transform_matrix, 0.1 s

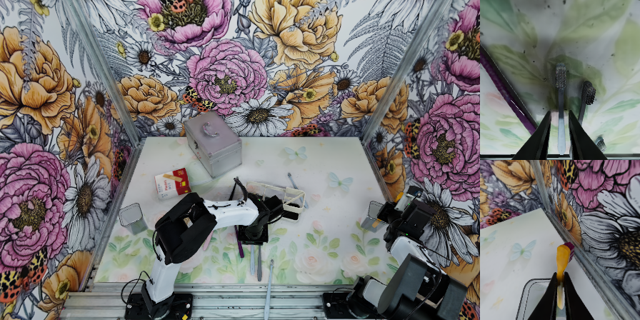R 290 -482 129, 80 -37 -47, -46 -88 -10, 11. L 206 12 13, 0 1 -100, -5 -100 -1, 26. Camera -140 55 883, 65 0 -76, 0 -100 0
right matrix: 0.380 -0.464 0.800 0.290 -0.303 -0.880 -0.366 -0.482 0.874 -0.104 -0.475 0.129; gripper: 0.011
left matrix: 0.999 -0.048 0.001 0.206 -0.048 -0.999 0.009 0.012 0.001 -0.009 -1.000 0.013; gripper: 0.026

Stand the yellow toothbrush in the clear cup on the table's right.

right matrix: 0.378 -0.446 0.811 0.291 -0.297 -0.888 -0.350 -0.481 0.877 -0.108 -0.469 0.129; gripper: 0.022
left gripper: 0.024
